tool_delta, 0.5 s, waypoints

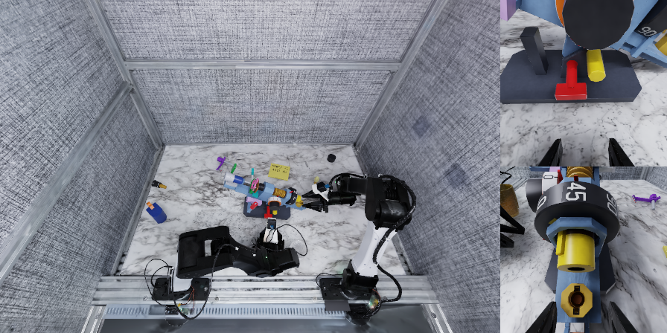R 242 802 459, -95 31 7, 7 -1 100, 44. L 86 832 337, 12 43 90, 99 -4 -11, 40. Camera 878, 0 78 63, 100 0 0

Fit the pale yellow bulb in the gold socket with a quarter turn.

R499496482501499501501 L503487501505502500499
